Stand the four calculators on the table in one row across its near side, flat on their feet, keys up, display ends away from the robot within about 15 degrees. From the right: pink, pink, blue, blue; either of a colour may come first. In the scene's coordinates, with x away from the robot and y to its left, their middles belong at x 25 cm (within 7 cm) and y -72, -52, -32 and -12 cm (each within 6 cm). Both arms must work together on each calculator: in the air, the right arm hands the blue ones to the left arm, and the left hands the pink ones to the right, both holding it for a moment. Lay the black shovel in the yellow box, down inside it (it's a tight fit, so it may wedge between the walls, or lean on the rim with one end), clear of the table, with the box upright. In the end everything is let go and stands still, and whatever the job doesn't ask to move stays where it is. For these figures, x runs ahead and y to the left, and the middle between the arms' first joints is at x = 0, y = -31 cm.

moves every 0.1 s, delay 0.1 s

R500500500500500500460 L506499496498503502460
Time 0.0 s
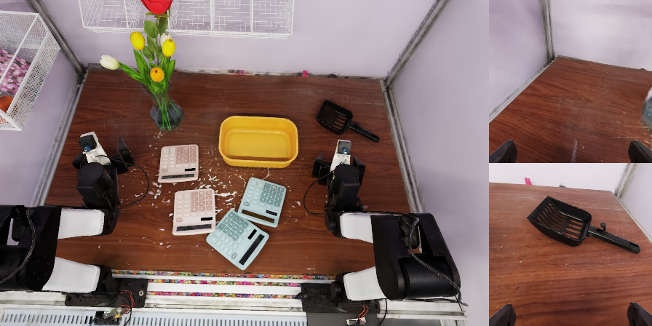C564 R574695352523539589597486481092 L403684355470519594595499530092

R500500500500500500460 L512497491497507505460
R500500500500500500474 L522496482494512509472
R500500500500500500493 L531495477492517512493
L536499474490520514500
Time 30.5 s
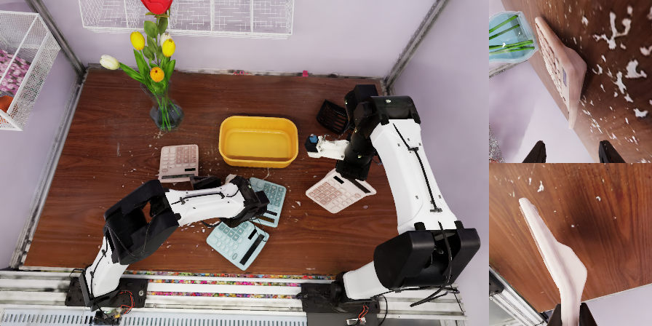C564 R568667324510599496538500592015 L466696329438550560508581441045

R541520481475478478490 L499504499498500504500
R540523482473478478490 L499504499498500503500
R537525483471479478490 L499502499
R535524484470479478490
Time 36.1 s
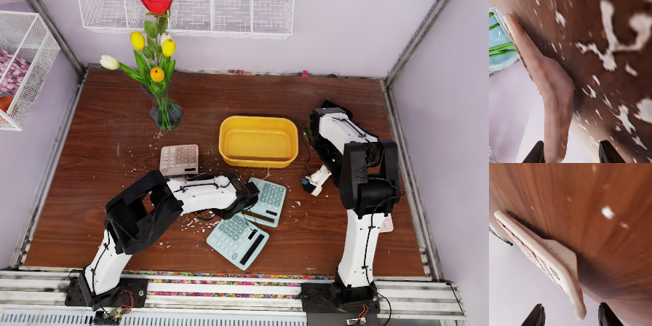C564 R584700329561568459497554584045 L459704334434551556506577437045

R484470498518508504500 L494495511505502499500
R484470496518509505500 L497494507504501498500
R484473495518509505500 L497494505504501498500
R484476495517510505500 L497494503503500498500
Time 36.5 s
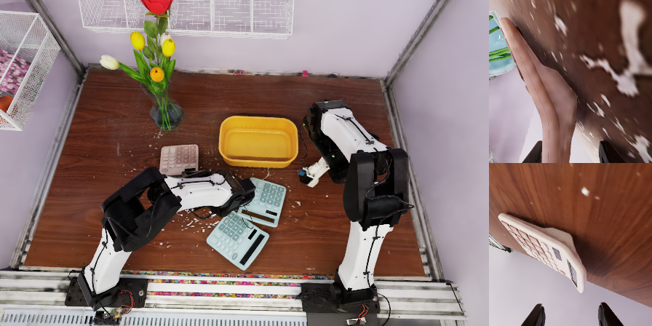C564 R580691330558576469501537593045 L458705337435550557504578437045

R484478495517510505500 L497494503503500498493
R483479496517510505500 L497494503503499498493
R483480498517510505500 L497494502503499498489
R482479500518510505500 L498493501502500499493
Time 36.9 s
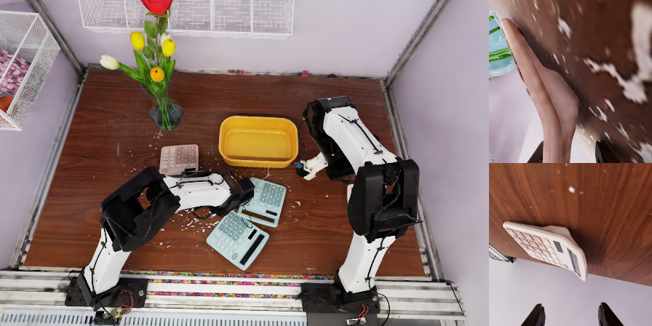C564 R576685331554581477508522597045 L457705337435550558505579438038

R482479502518511505500 L499494500502500500484
R482478504519511505500 L499497500501500500487
R482476506520511506500 L499499500500500501473
R482474507521511506500 L499500500500500501479
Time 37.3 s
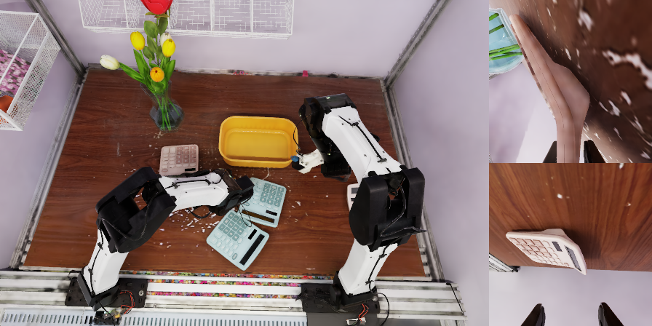C564 R572681331552584484517509598045 L457704337436550559507580440018

R482474507521510506500 L499501500500500501486
R481473507521510506500 L499501500500500501486
R482474507521510506500 L500491500500500501486
R482473508521511506500 L500481500
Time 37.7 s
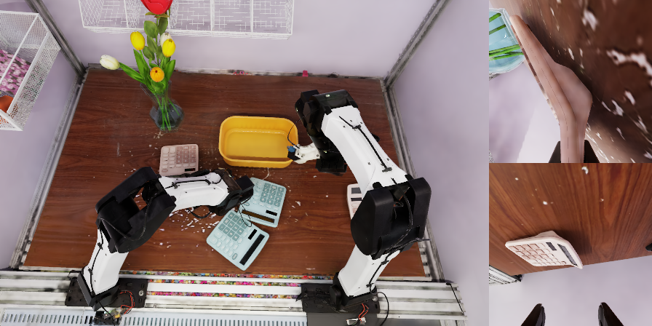C564 R568675333550587494525493597045 L457703338436549559506580440014

R483475507520510506500 L502466499501502501490
R485475507520510506500 L505453500502503500490
R487478506518508505500 L507450500503503499490
R488478506517508505500 L509448499504506501490
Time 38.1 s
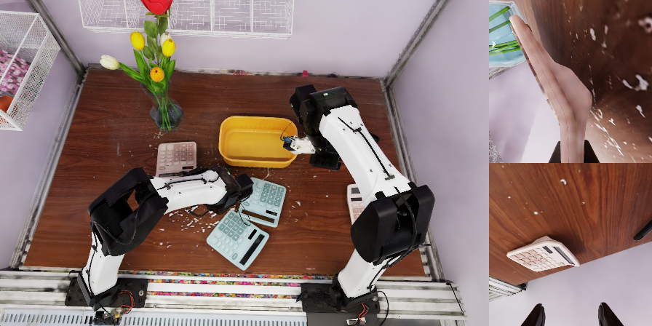C564 R564670335548588502533480592045 L457696337436549559506580440014

R488478507518508504500 L510450495505508503490
R489477508518507504500 L511451494505510505490
R489475508519507504500 L520451497506514505490
R489473509520508505500 L528451500508517506490
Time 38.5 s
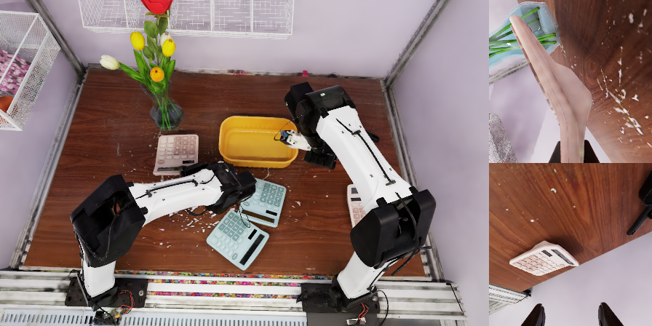C564 R560667336547588508538472588045 L459684335440548564504581442014

R490475508519507504500 L529457501507517506490
R490475508518507504500 L537466504507518506490
R490475508519508504500 L542474507506519507490
R490475509519507505500 L545479509506518505490
